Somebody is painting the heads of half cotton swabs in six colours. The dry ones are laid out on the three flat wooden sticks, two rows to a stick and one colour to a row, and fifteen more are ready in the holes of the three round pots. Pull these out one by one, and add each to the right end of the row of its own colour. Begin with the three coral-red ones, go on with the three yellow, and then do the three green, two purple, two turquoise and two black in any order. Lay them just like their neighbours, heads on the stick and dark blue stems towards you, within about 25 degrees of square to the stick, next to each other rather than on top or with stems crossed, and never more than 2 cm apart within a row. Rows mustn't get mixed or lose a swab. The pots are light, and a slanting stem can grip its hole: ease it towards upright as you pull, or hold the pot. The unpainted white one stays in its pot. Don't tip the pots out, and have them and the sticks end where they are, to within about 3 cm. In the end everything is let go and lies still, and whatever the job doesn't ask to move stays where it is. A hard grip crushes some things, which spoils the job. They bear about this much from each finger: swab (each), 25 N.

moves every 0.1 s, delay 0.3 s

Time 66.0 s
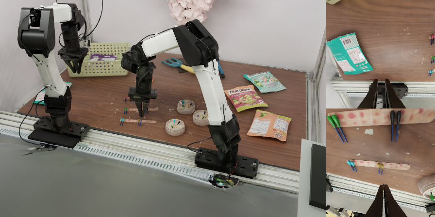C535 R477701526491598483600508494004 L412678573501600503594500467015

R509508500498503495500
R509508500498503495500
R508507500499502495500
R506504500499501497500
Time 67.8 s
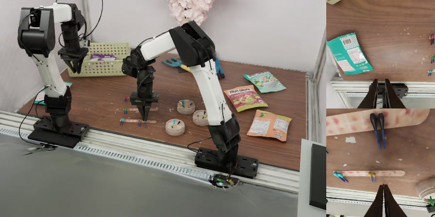C535 R481706527498598482599500489004 L412678573501600503594500467015

R497511512506501499500
R496509511505500500500
R497506508504500500500
R497503506504500501500
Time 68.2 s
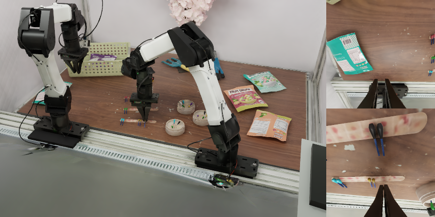C535 R481708528500599484599498488004 L412678573501600503594500467015

R497503506504500501500
R496503506504500501500
R497503506504500501500
R497503506503500501500
R497503506503500501500
R497503506503500501500
R497503505503500500500
R498503504
R499503500
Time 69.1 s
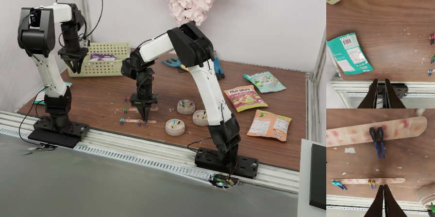C535 R481709529500599485599498488005 L412678573501600503594500467015

R500502499
R501502498
R501502499
R501501499
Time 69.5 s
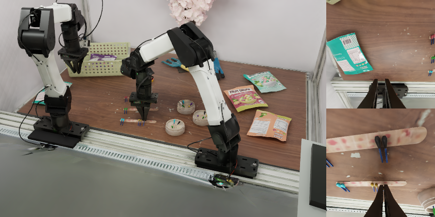C535 R480709531499599489599499488005 L412678573501600503594500467015

hold
hold
R501500498
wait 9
R501499498499500500514
R501499499500500500506
hold
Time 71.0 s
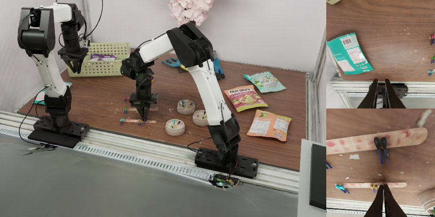C535 R480710531500599489599499488005 L412678573501600503594500467015

hold
R499498500
R499498501
R499498501
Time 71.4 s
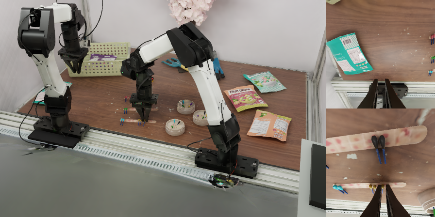C535 R481710531500599488599498488011 L412678573501600503594500467015

R497491502502500503500
R496485503503500504500
R495470506506501508500
R493454508510501511500
R509446508513508512500
R525446508514516512500
R552465506511529506500
R566482508509538502500
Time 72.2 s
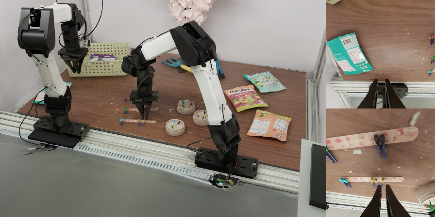C535 R480704531496600492599503487011 L412678573501600503594500467015

R573493509507544499500
R573495510507546498500
R571492511508546498500
R571491511509545497500
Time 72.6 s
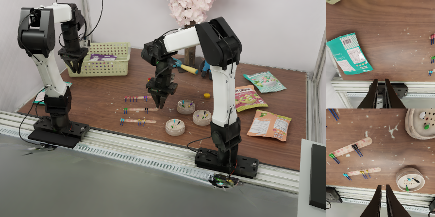C535 R498695530492600502592508461011 L412678573501600503594500467015

R566493509508541496500
R562495506506538496500
R547503504504529496500
R537510502503522496500
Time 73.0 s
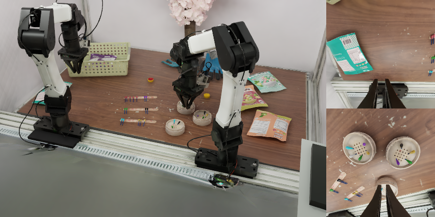C535 R525694530500600508559507419011 L412678573501600503594500467015

R519511504504512498500
R507509509505506499500
R502503512506503500500
R500500512506502500500
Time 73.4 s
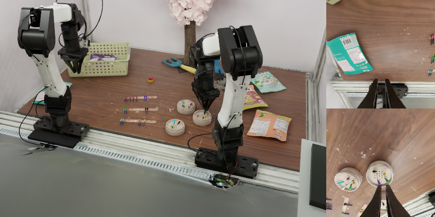C535 R538697529506600507537504407011 L412678573501600503594500467015

R501499509504501499500
R502499507503501499500
R502499506503501499500
R502499506503501499500
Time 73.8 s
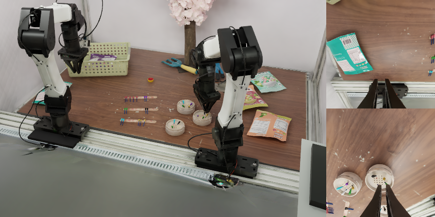C535 R538699530506599509534507406011 L412678573501600503594500467015

R501499505
R501499503
R501499502
hold
